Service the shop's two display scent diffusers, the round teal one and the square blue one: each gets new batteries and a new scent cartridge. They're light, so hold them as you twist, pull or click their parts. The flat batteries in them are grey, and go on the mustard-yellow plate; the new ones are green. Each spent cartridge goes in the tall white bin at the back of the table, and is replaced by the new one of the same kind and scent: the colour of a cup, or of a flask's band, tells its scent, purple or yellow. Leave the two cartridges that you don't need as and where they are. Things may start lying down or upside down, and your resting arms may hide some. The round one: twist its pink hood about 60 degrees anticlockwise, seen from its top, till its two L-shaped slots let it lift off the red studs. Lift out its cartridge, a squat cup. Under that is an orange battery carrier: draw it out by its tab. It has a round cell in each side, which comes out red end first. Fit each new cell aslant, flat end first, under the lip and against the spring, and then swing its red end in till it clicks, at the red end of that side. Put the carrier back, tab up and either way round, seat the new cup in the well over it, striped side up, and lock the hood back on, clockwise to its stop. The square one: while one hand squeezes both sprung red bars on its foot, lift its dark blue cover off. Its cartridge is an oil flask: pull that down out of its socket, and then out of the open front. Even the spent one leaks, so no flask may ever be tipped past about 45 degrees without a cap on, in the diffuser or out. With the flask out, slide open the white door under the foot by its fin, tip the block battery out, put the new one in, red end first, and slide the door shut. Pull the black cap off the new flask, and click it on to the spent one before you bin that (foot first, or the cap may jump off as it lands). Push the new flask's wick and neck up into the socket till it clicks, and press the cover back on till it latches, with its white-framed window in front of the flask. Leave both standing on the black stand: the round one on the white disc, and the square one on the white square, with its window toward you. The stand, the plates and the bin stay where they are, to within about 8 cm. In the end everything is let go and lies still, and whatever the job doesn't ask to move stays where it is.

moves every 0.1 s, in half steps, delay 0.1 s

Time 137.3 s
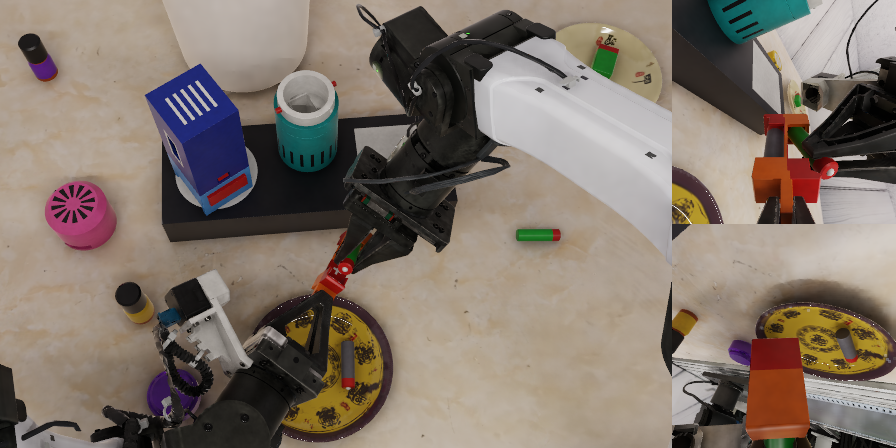C566 R503658314449577463583533455013 L497659306549519585539408497005

R501498509511502499490
R501498509509502499490
R502498507506502500490
R500498506
hold
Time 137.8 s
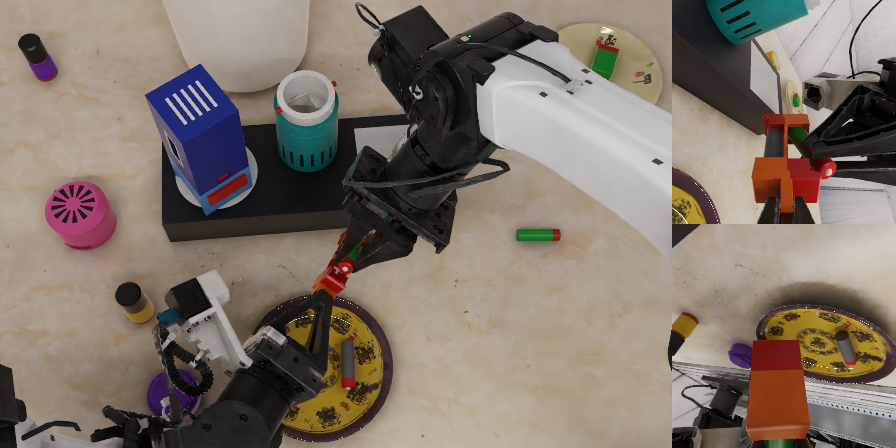C566 R503658314449579465583533455013 L498659306549518585539408497005

hold
R499502502509504497490
R497506501517506493490
R497508503523510489490
R498508508526512485490
R498510508524512485490
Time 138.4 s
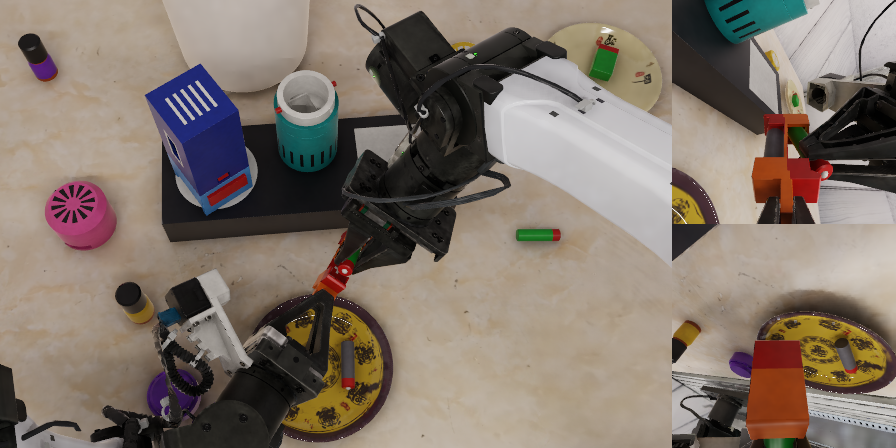C566 R503658314451583473583535456013 L498659306549518585538408497005

R498510508524514485490
R498510508524514485490
R498512508524514485490
R498512508524512485490
R498512508521512486490
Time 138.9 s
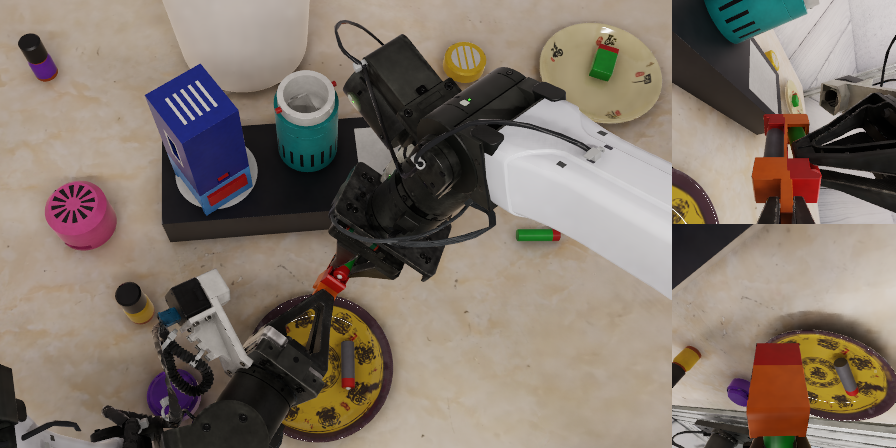C566 R502659314457590490583534456013 L498659306549518585538408497005

R496512505521512486490
R497512503521512486490
R497510501514508490490
R498508499506506494490
R498508499
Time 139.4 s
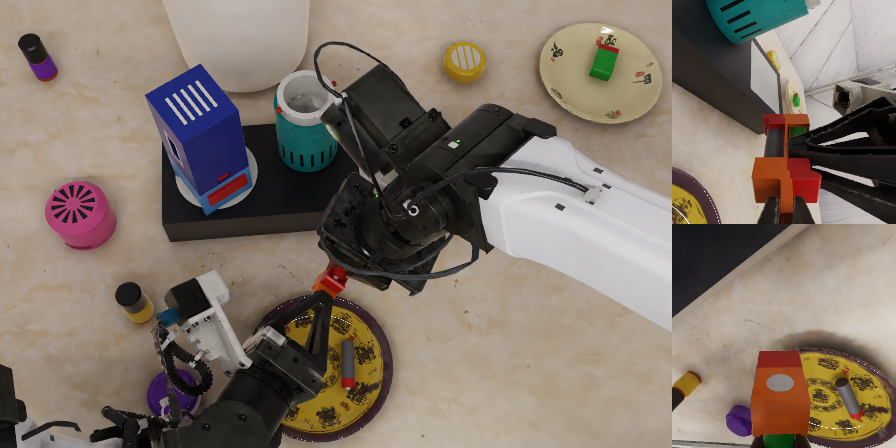C566 R502660314464593504583534456013 L497659306549518585539408497005

R498508499
R498508499
R498508499
R500508500
R500506500
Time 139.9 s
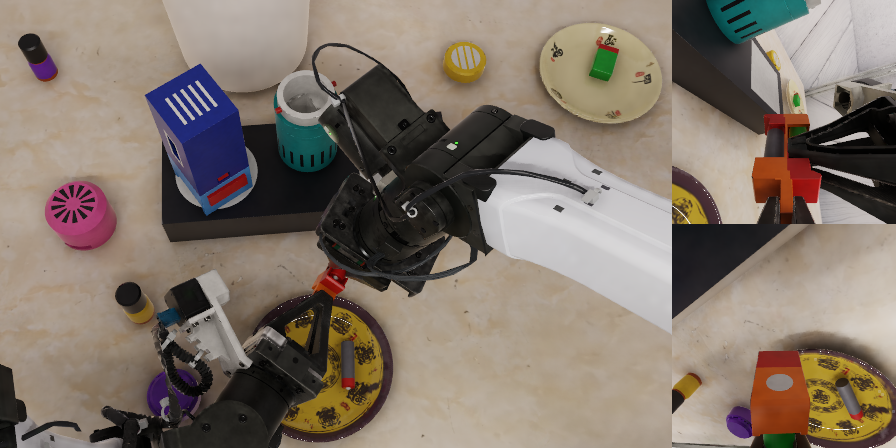C566 R502660314464593505583534455013 L497659306549518585539408497005

R500506500
R500506500
R500504500
R500504500
R500504500
R500504500
R500504500
R500504500
R500504500
hold
R500504500500498500514
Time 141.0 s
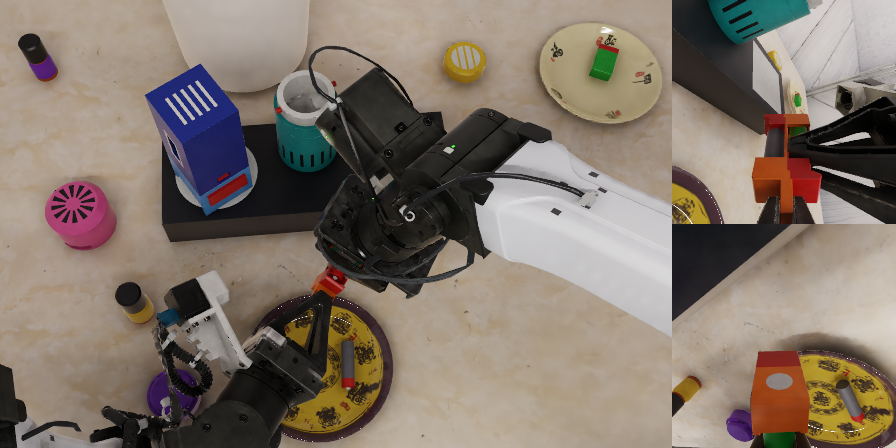C566 R502661315465594506582534454013 L497659306549518585540408497005

R500504500500498500514
R501504498500498500512
R501500492
R501496490 L498504499
R501494490 L498506499
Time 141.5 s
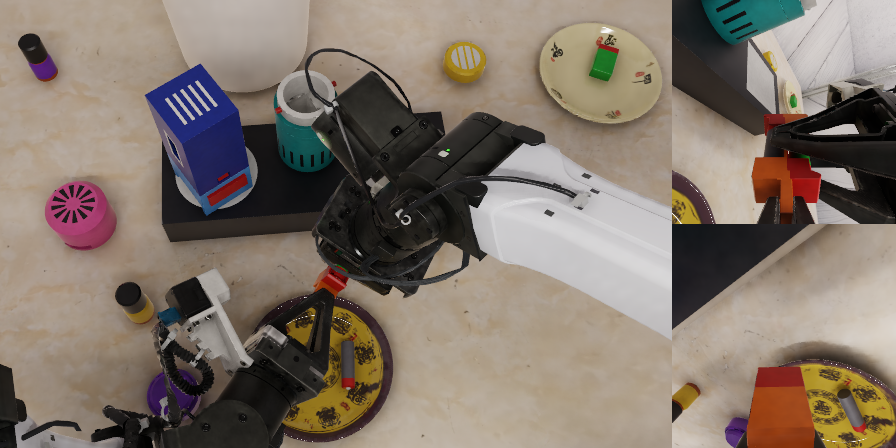C566 R502662316466594508583534455026 L498658306549517585538407497005

R508478490 L498506499
R514460488 L498506499
R520442490 L498506499
R521424492 L496506501
R518430497 L496506501
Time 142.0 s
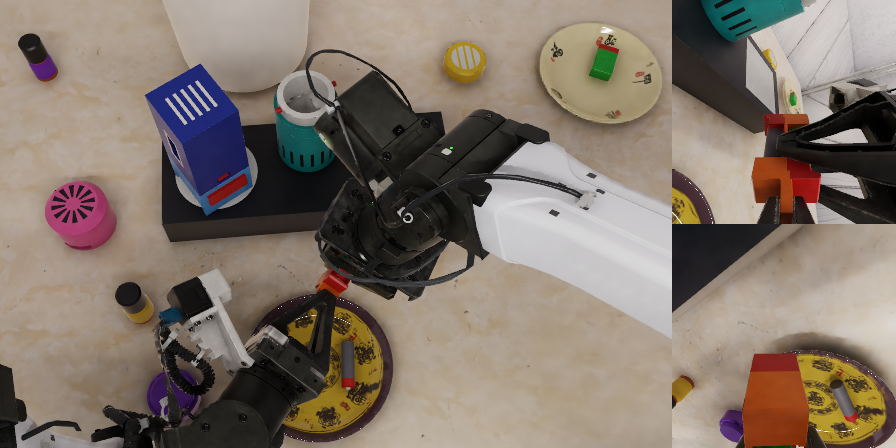C566 R503660313467594505584532456026 L498658306550517585538407496005

R513450500 L496506501
R508470502 L496504501
R505478504 L496504501
R503476505 L496506501
R502476507 L496504501
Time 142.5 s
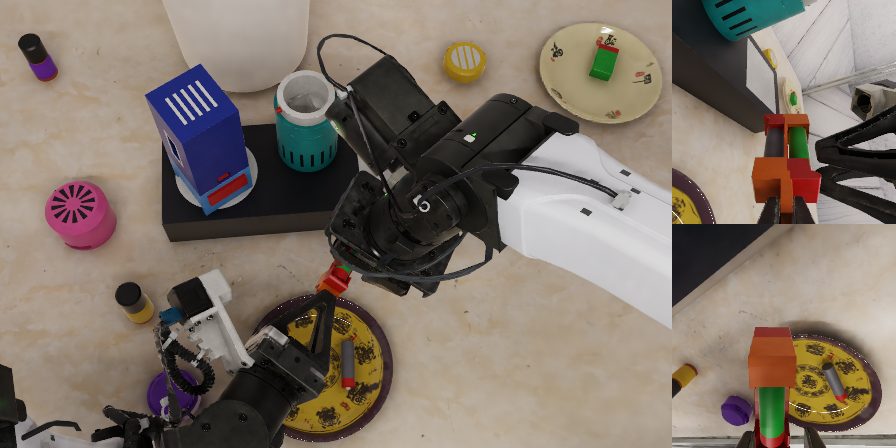C566 R505655312467594504584531456026 L498658306550517585538407497005

R500476506 L496502501
R498480506 L496504499
R499488502 L496502499
R500496500
hold
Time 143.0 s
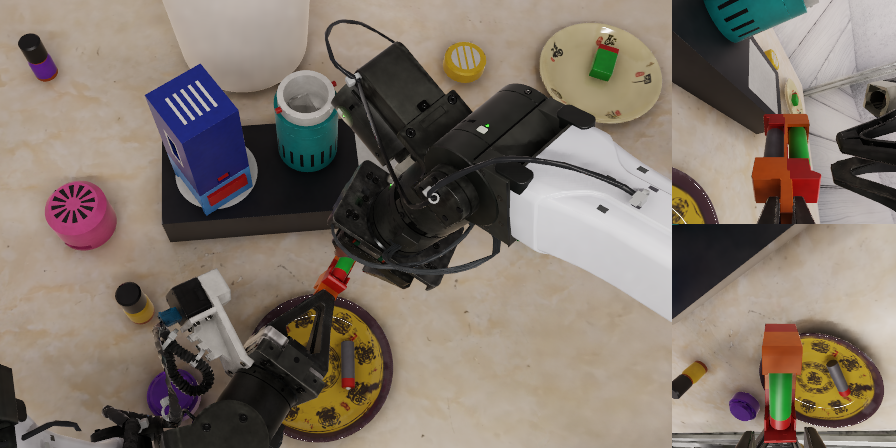C566 R505652313465594506583534456026 L498659306550518585538408497005

hold
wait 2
R505494504499496510500 L502498501508500515496
R510488509498490520500 L502498501514502528496
R515482513497484528500 L501496503522504541496
R512482508498480533500 L506490502527506545496
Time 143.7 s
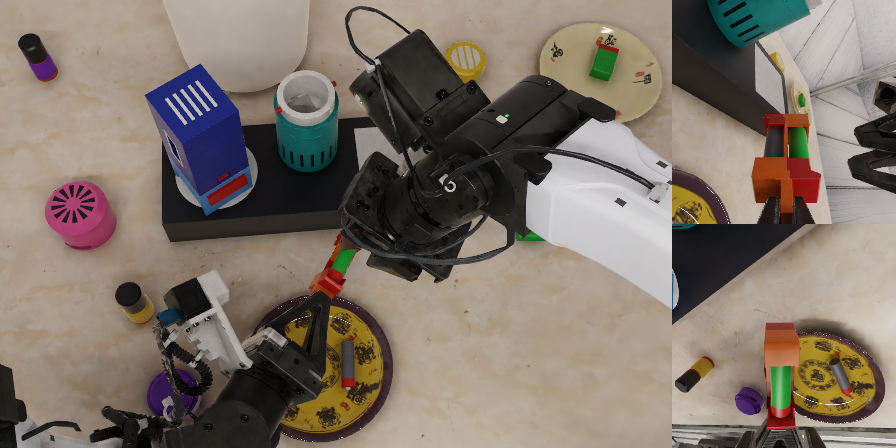C566 R506650315460592505581538456026 L497660306548520586546411495005

R505484504497476535500 L508486501529506547496
R502484501498474537500 L510484501529506547496
R495490496499478529500 L512482502530508550496
R490496492500482519500 L512478502530508550496
R487500489501488511500 L512478502530508550496
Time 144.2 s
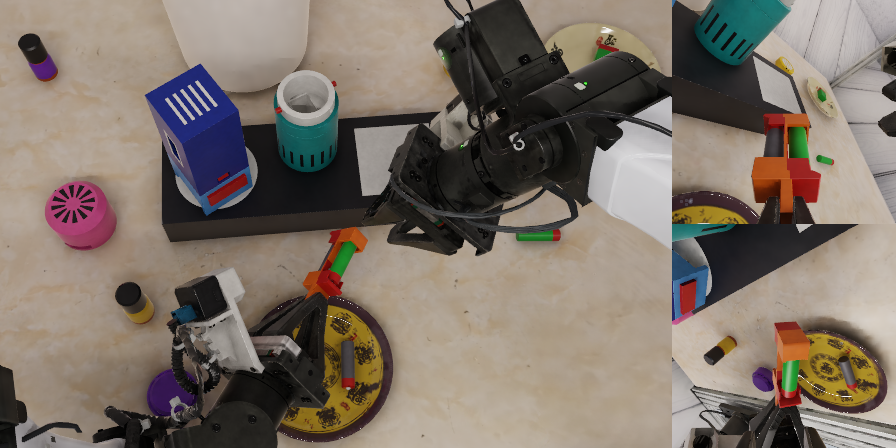C566 R510646318444583500577552462026 L496661306545521587569430481005

R489504490500492506500 L513476500531508548496
R490506492501494504500 L513476500531508548496
R492506493499494504500 L513476500530508550496
R495506496 L512476502528508549496
R497504497 L513474500528508549496
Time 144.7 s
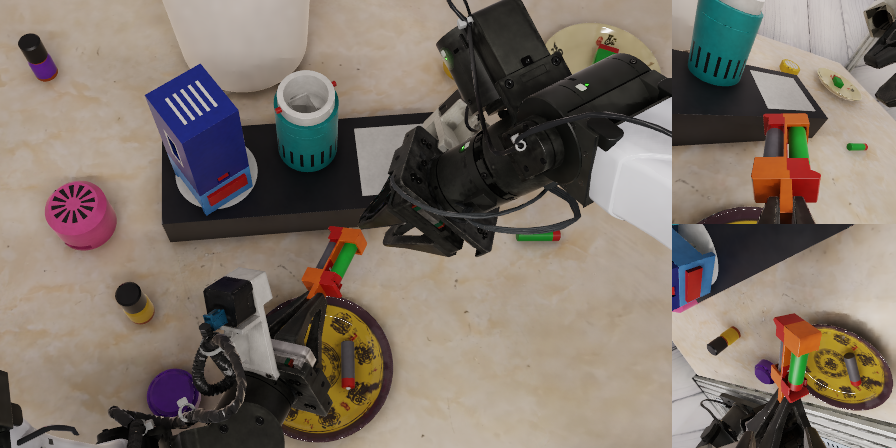C566 R509646317441581498576555465026 L496661306542522588586459469005

R497506497 L513474500528508549496
R499506497 L513476500528508549496
R500504500 L512476502528508549496
L512474502528508549496
L513472500528508549496
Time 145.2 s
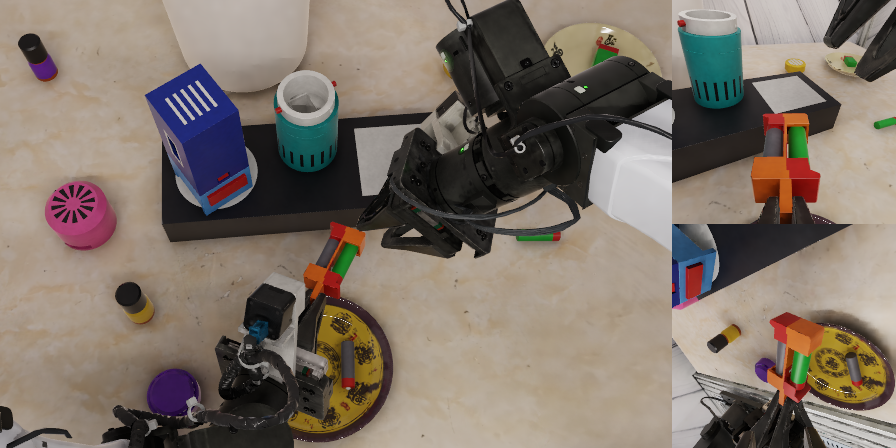C566 R509646317440580497576555465026 L496661307540523589592493461005

L513472500527508547496
L513472500527508547496
L513472500526508549496
L513470500526508549496
L515470501526508549496
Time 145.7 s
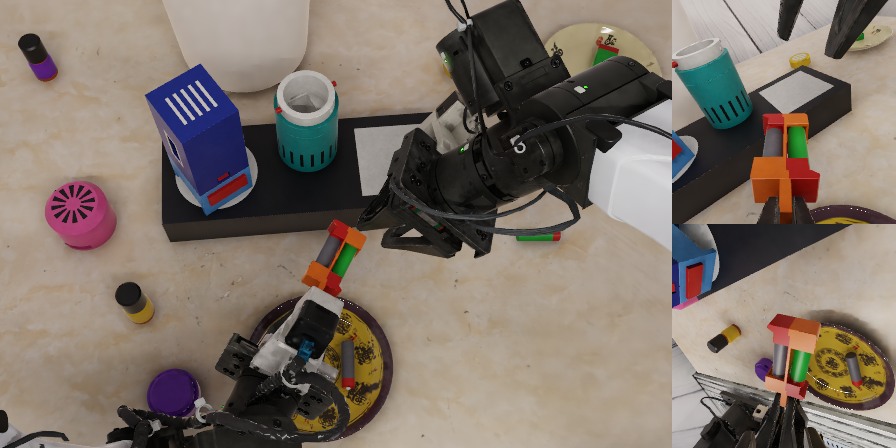C566 R509646317440580497576555465026 L496660306537523590586528458005

L513470500527508547496
L513472500524508548496
L513472500524508548496
L513470500524508548496
L513470500524508548496
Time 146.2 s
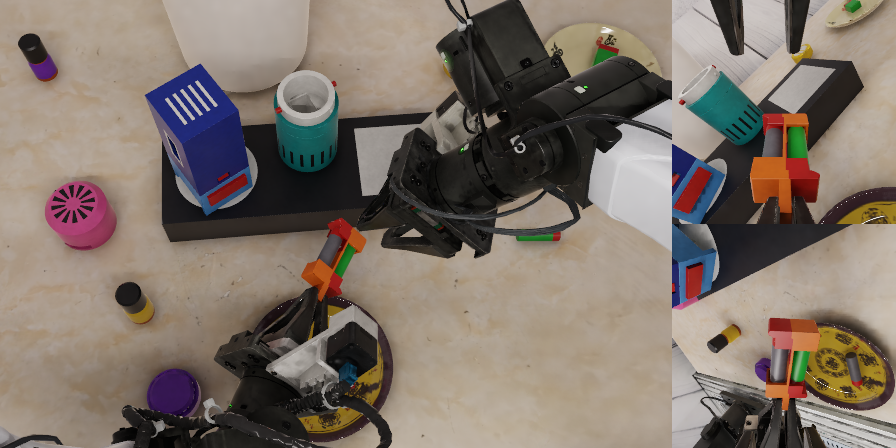C566 R509646317440580497576555465026 L496660307534523591572556459005

L513470500524508548496
L513470500525508546496
L513468500525508546496
L513468500523508545496
L513466498523508545496
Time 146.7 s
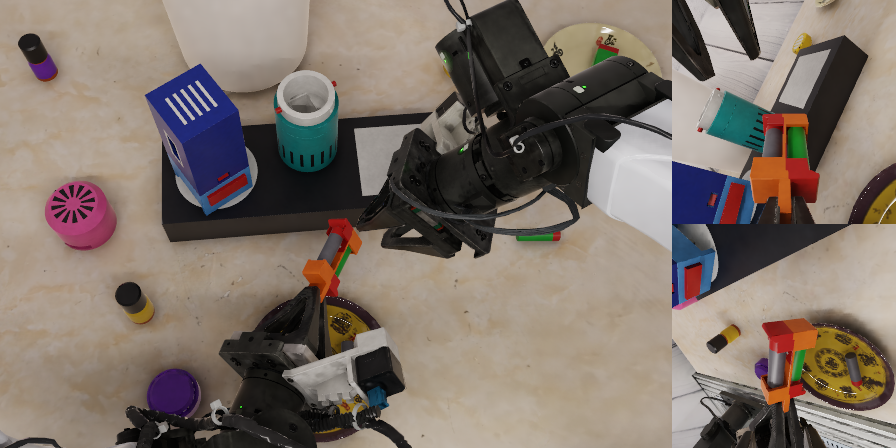C566 R509647317441580497576555465026 L496659307531522592544583465005

L513466498522506547496
L513466498522506547496
L513468500522506547496
L511468499520508547496
L511468499520508547496
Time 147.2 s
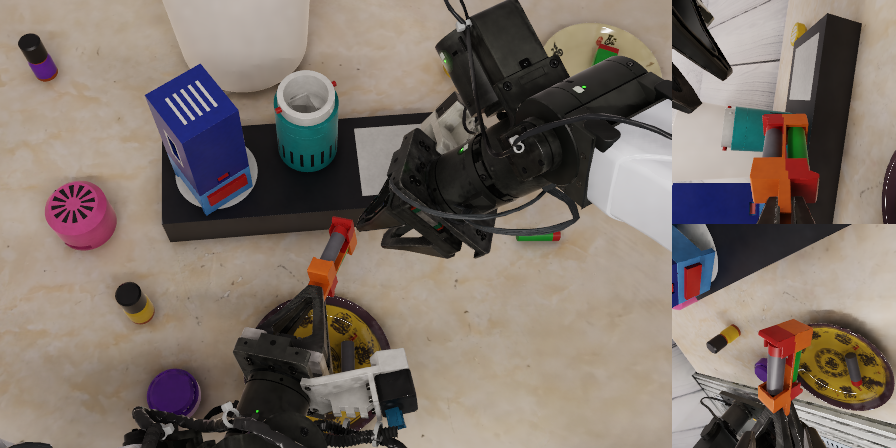C566 R509647317441580497576555465026 L496658306528522593513596474005

L513466500520508547496
L513466500520508547496
L513466500520508547496
L511466497520506547496
L513466498520506547496
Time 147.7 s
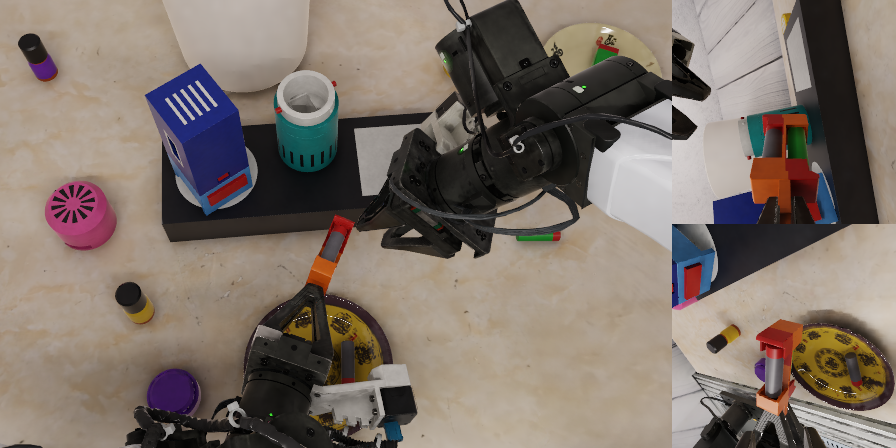C566 R509647317441580497576555465026 L495657307526521594479596484005

L513466498520506547496
L511466499520506547496
L511466499519508546496
L511466497518508548496
L513468498515506532496
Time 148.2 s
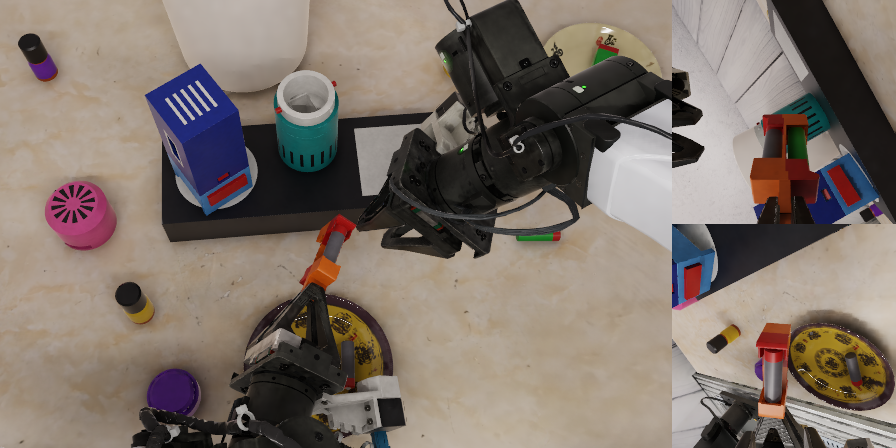C566 R509647317441580497576555465026 L495656306524520595448585495005

L513470498510504516496
L513472500507502504496
L513474500
L513474500504500495496
L513474498502500492496
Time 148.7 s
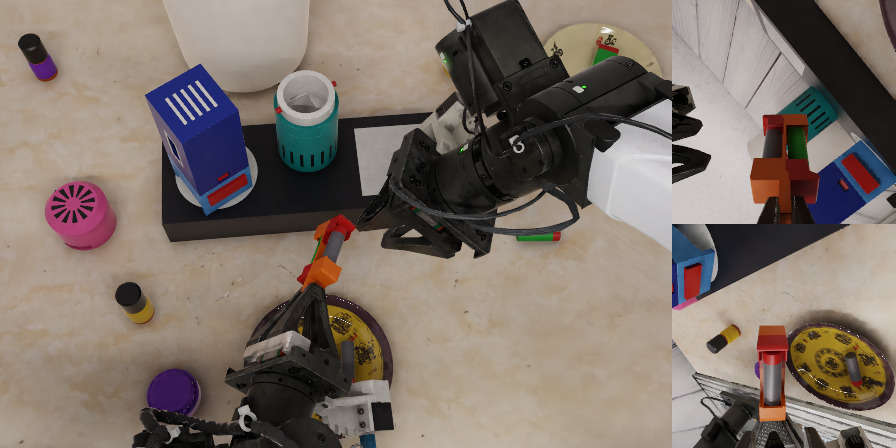C566 R509647317441580497576555465026 L495655306523519595437577499005

L511476499502500492496
L507482498502500494496
L502492501
hold
hold
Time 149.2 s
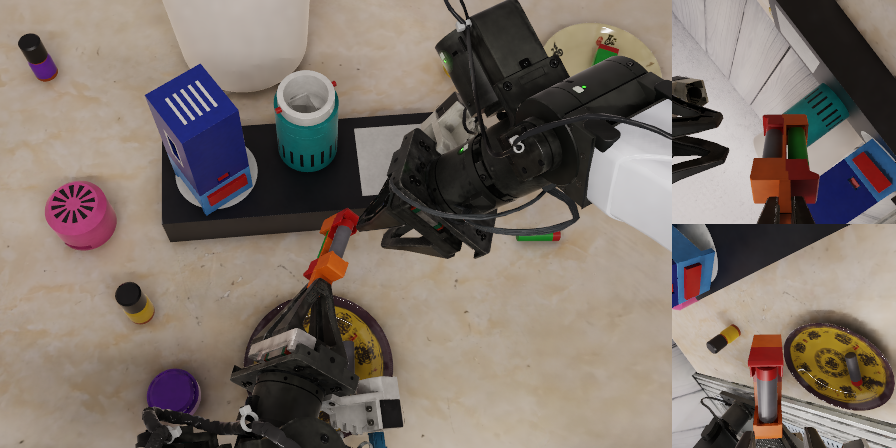C566 R509647317441580497576555465026 L497652306523517596439579500005

hold
R489506503502502501500
R477512505501504503500
R477512505
R479518506
R481518506501504503500
R480520508
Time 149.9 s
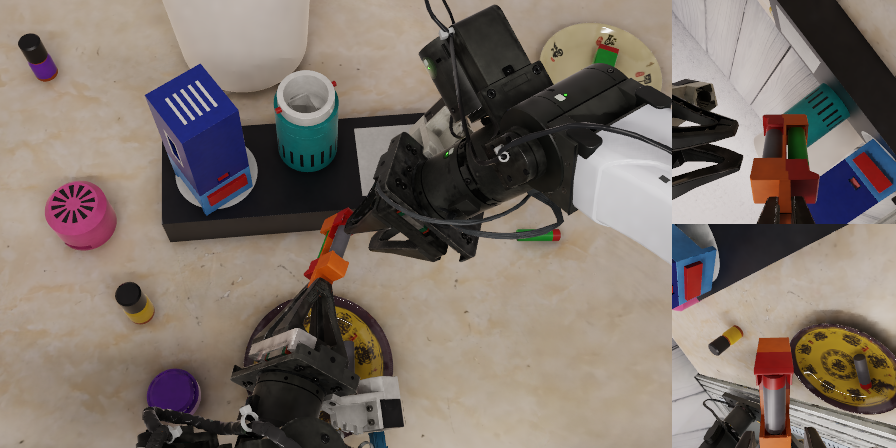C566 R506648317440580497575555464026 L497652306523517596439579500005

R485516508
R487514506
R487514506
R486516504
R486520504
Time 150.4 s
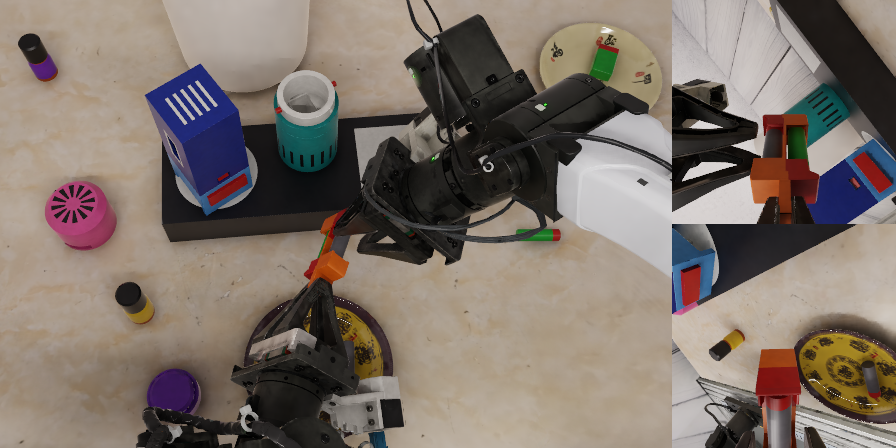C566 R503651317440580498575555463026 L497652306523517596439579500005

R488516504
R492512506
R494506504
R497504503
R497506503
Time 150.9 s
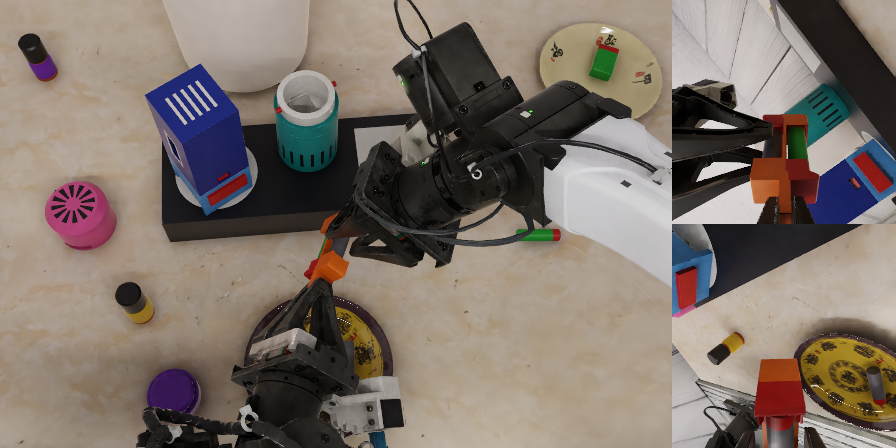C566 R502652318440580498574555463026 L497652306523517596439579500005

R497506501
R499504502
hold
hold
hold
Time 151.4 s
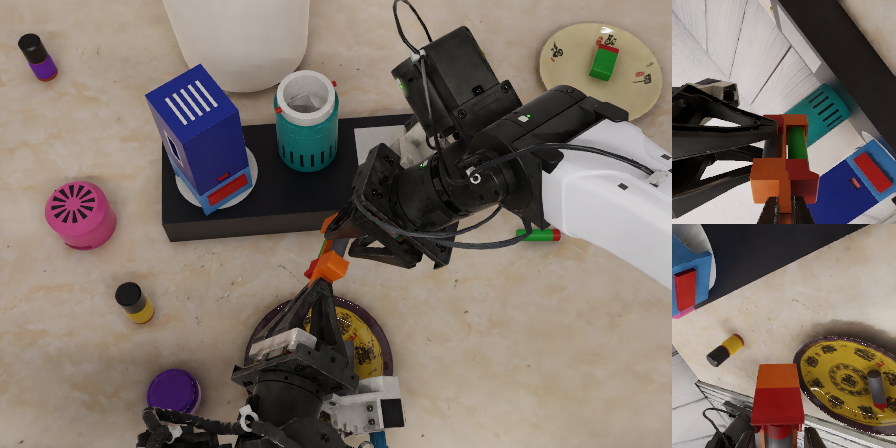C566 R502653318439580498574556463026 L497652306523517596439579500005

hold
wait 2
R500500500500502500495
R500500500500502500495
R500498500500502500490
R500496500500500500490
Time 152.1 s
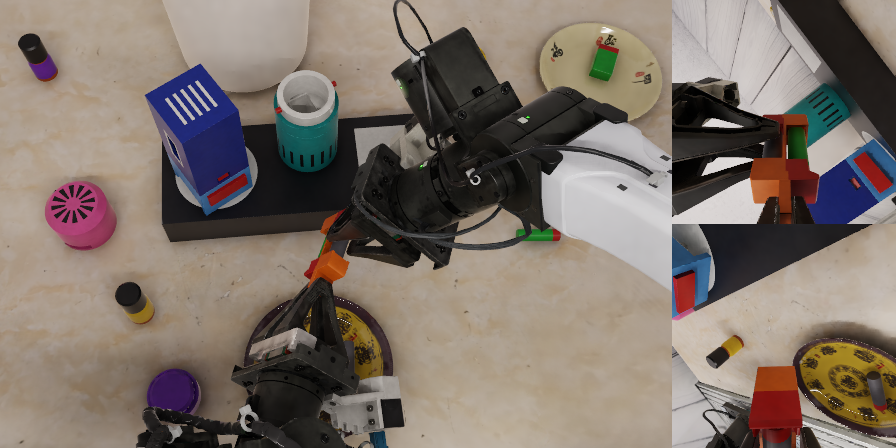C566 R502654318440580499574556463020 L497652306523517596439579500005

R498496499502500501491
R500496500500500500493
R500496500500500500495
R500496500500500500495
R500496500500500500505
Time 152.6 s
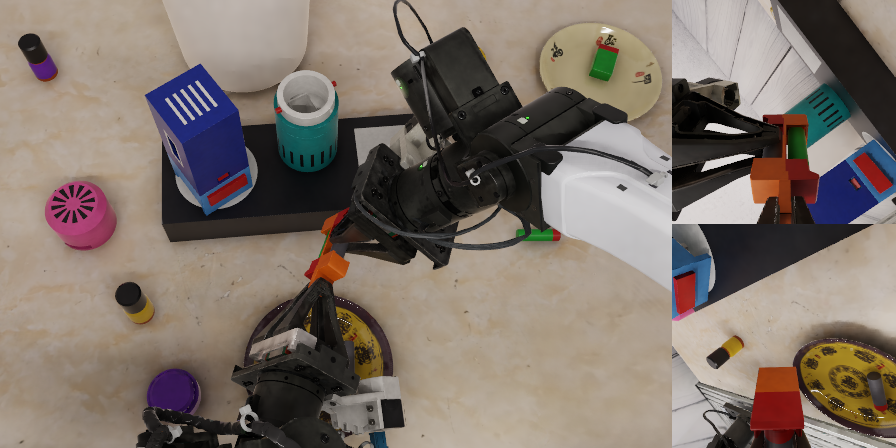C566 R502654318440580499574556463013 L497652306524517596439579501005

hold
hold
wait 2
R503496499508506496500
R503492499515512492500
R504492499522516490500
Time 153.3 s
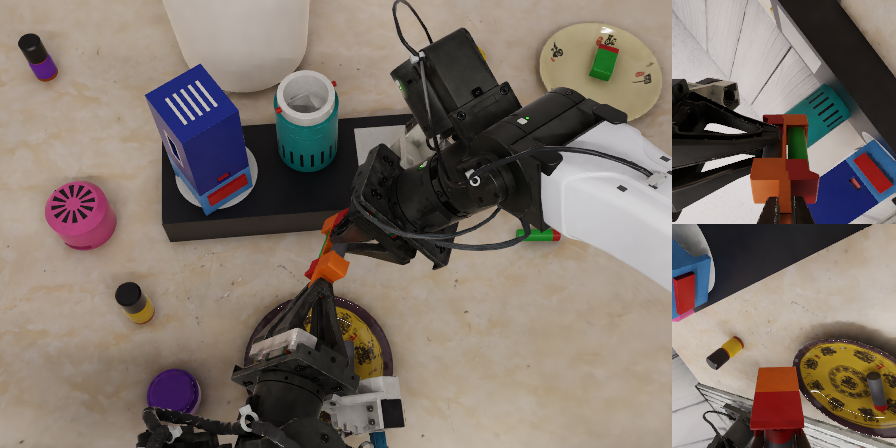C566 R502653318441580500575555463013 L497652306524517596439579501005

R506492502527520490500
R506492502527522490500
R505494504527522490500
R505494504527522490500
R506494502526522492500
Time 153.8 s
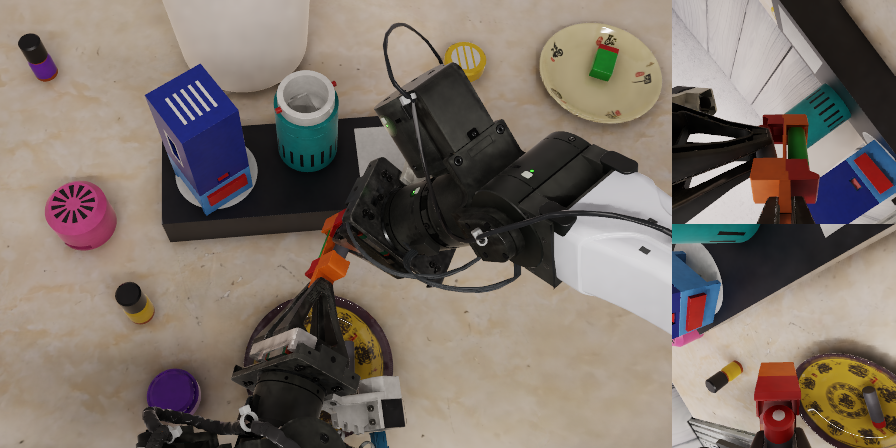C566 R503652318449584520575555463013 L497652306524517596440580501005

R506492502526522492500
R506492502526522492500
R504494501519516494500
R503496503511510497500
R505496510505504504500
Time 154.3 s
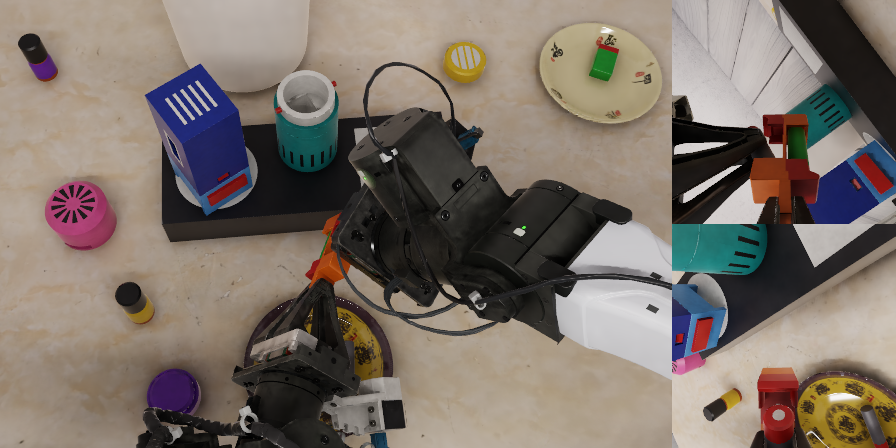C566 R504651318459583537576554463013 L497652306524517596440580501005

R508498515501500504500
R512494521498498506500
R513490523498494508500
R511490518498494506500
R508484515501494504500
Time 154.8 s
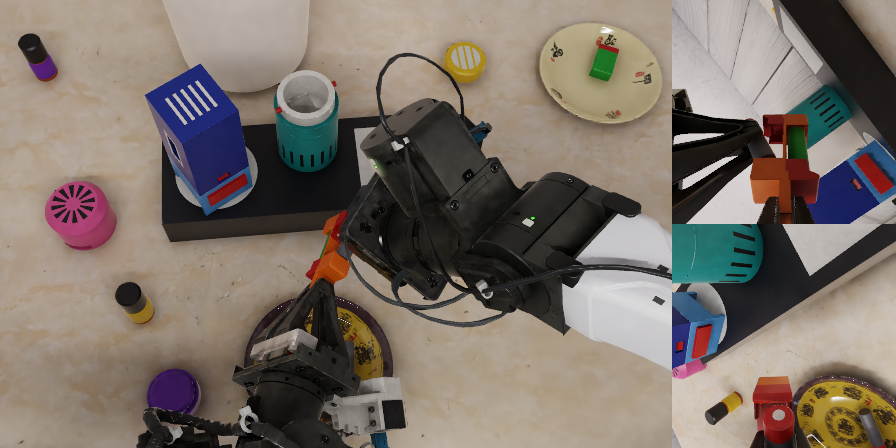C566 R506651319458583536574554461013 L497652306524517596440580501005

R503480511501494504500
R506476513501494504500
R510474514503496505500
R510474514501496504500
R507476511503496505500
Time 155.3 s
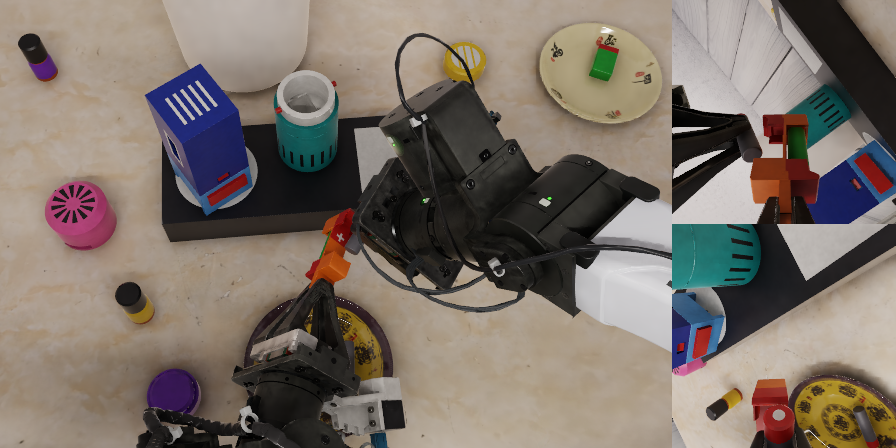C566 R507650320457584533575554461013 L497652306524517596439579501005

R503474511505496504500
R501480509505496504500
R501480511505498504500
R501480511507498504500
R500480513507498504500
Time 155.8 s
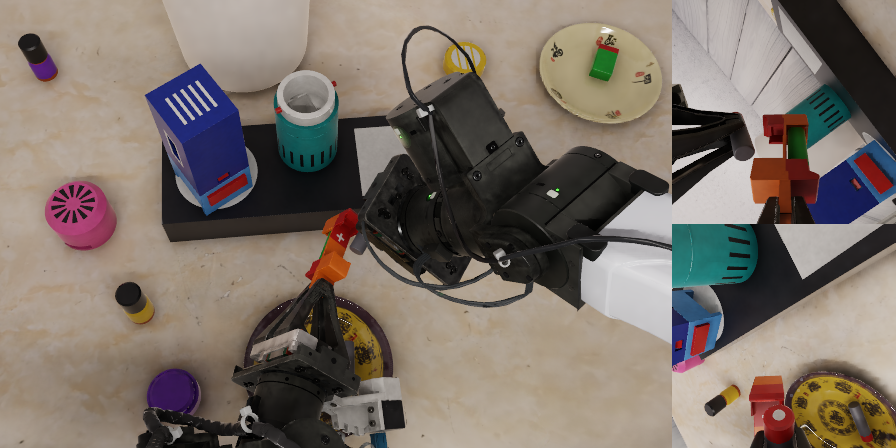C566 R508649320456584531575553462013 L497652306524517596439579501005

R498482512507498504500
R497486509505498504500
R496492505
R497496503
R497498503
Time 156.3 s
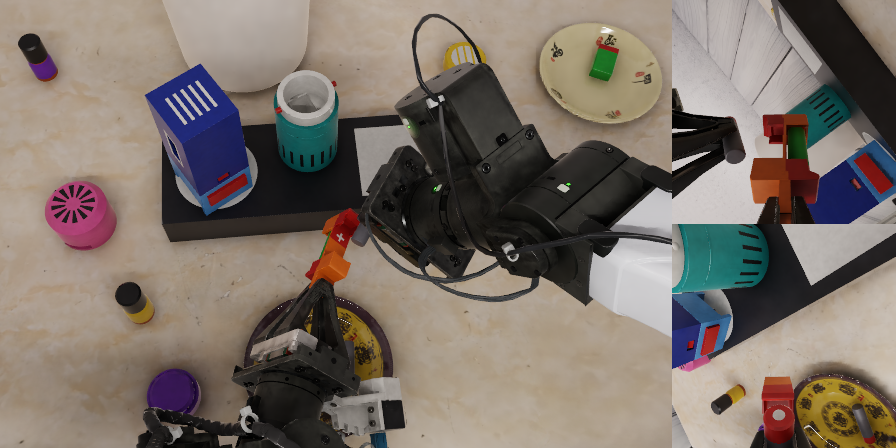C566 R508647321455583533575555463013 L497652306524517596439579501005

R499498504
hold
hold
hold
hold
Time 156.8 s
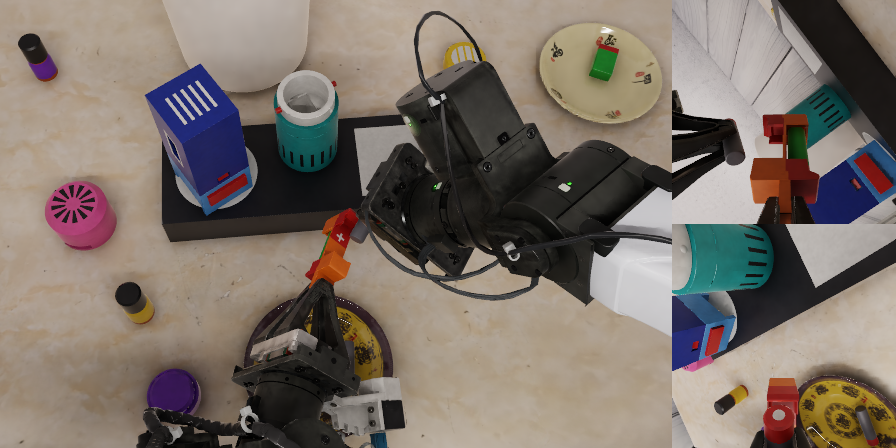C566 R508647322454582533575556464013 L497652306524517596439579501005

hold
L470494501500496500496
L441488500500490500496
L413484501500486500496
L428486502500486500496
L425492505499484502496
L418496505499484504496
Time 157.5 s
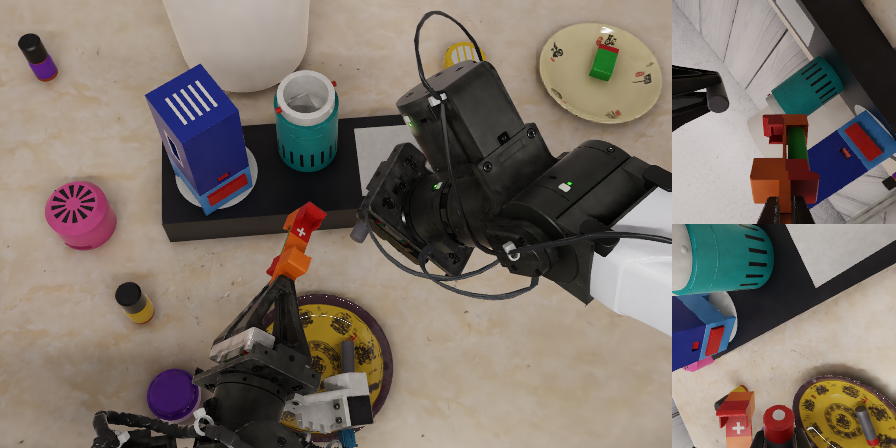C566 R508647322454582533575556464013 L488648306520516597441581498005

L399496505498482506496
L421496503499484504496
R490520486492502491500 L423498504498484506496
R478538472487502483500 L417504502498484508496
R471554461479504474500 L400502503497482509496
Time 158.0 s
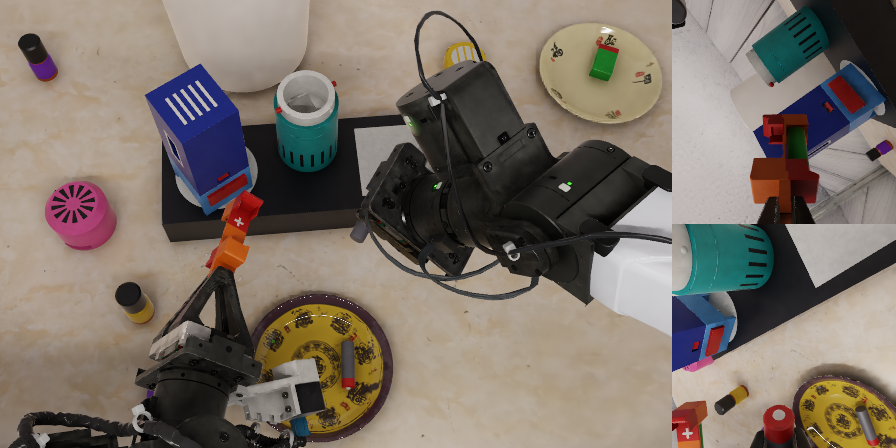C566 R508647322454582533574556464013 L476645306512516598443582494005

R478552465480504477500 L422502502499486508496
R486558466479506474500 L423504502499486510496
R488560465478508472500 L420508501496486513496
R480566458475508467500 L403502500496482511496
R485556461480506472500 L427504499497486509496
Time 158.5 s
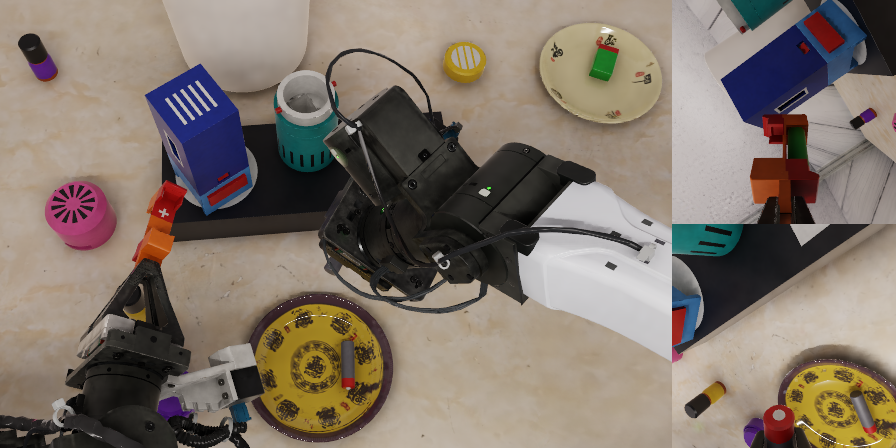C566 R501655316464590524581543459013 L459641307502516599445583488005

R492558461480508470500 L427510499496488513496
R494558460479508468500 L420512499495486515496
R483566455476506465500 L407510501493486515496
R490558459481506468500 L433508499494492513496
R495564452478506465500 L469518498492500518496
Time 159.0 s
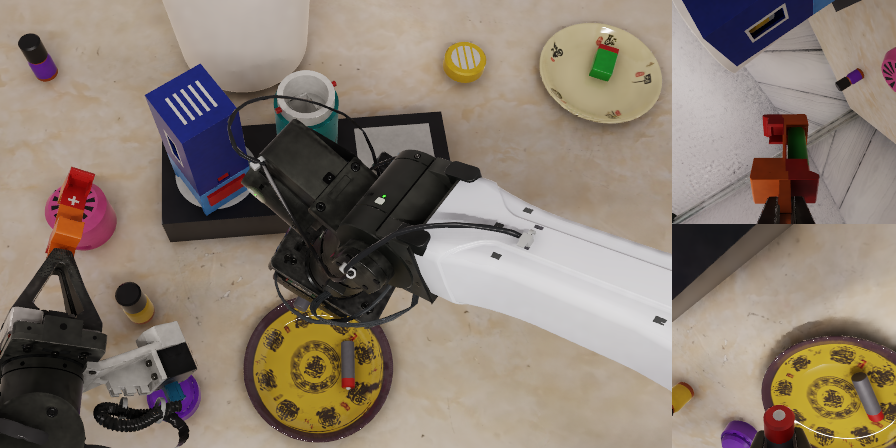C566 R495662310475596514585529455013 L443637307492514599449584484005

R495564450476508463500 L501530498489506522496
R490568448475506460500 L507526498491506516496
R500572454480506464500 L506522500494506513496
R515566461485506470500 L506516500495506509496
R523556470487506475500 L504512499496504505496
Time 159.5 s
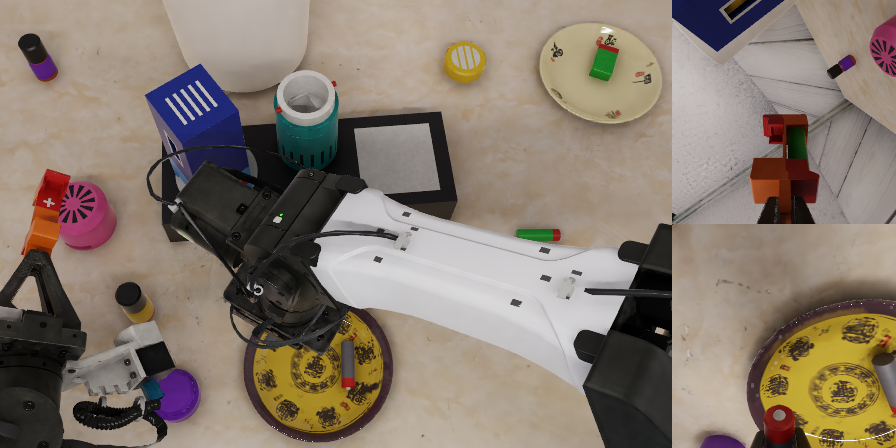C566 R488673303489599503587511452013 L439638307488516598445581480005

R521550475490504478500 L504506499
R520542477492502480500
R518538478493502483500
R517536480494502485500
R517540480494502485500
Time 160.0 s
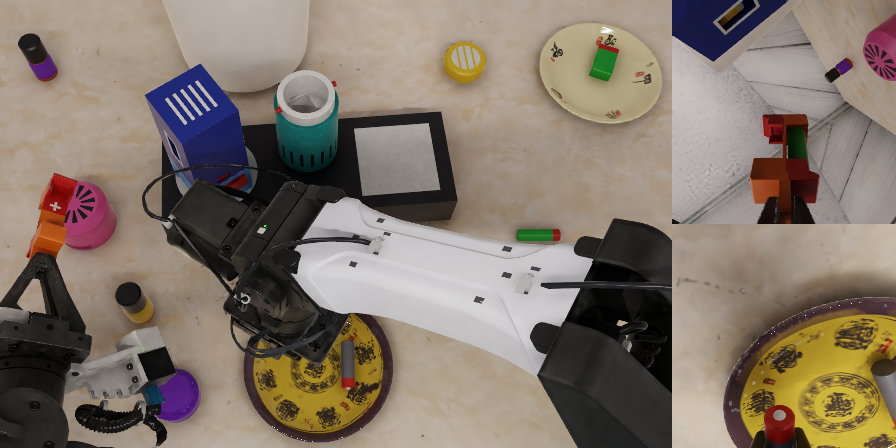C566 R489678302493600500587506451013 L439639307489517598444580480005

R519546481495502484500
R522550478493502483500
R525548477493500483500
R526542477493500483500
R526538477493500483500
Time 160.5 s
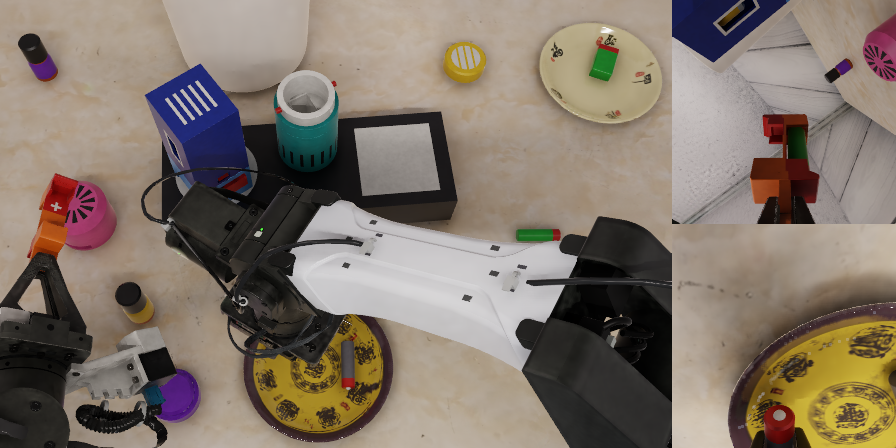C566 R488680303492600501587507450013 L439639307489517598444580480005

R526536477493500483500
R527536475493500483500
R527536475493500483500
R529536476494500481500
R526530479493500483500
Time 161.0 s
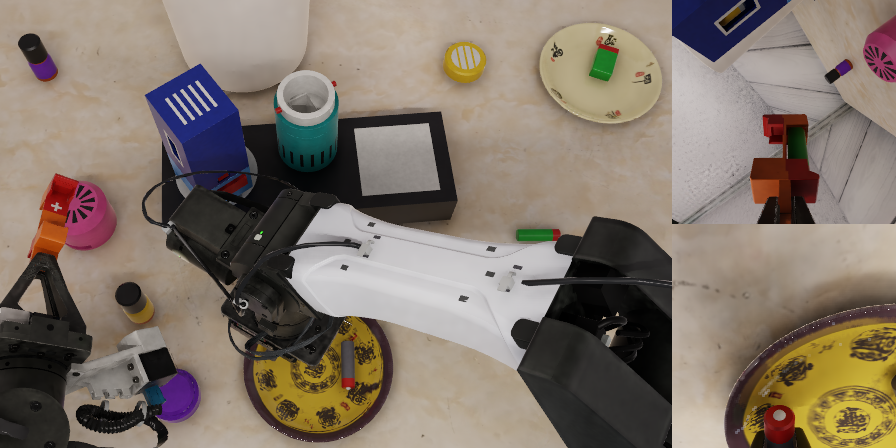C566 R488681302493600500587506451013 L439639307489517598444580480005

R521516486496502488500
R515504492498502493500
R514502496500502494500
R514502496
R512502496
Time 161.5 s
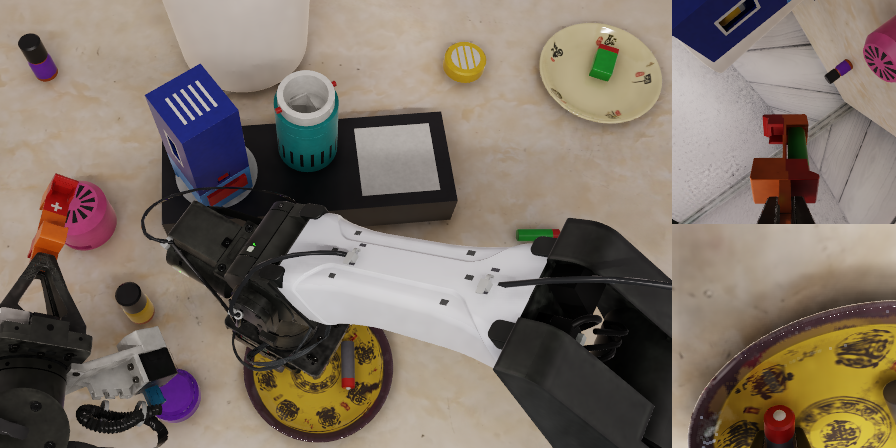C566 R489684300497600499587502450013 L439639307489517598444580480005

R510500495
R510500495
R508500496
R508500496
R508502496
R508500496
R505500497
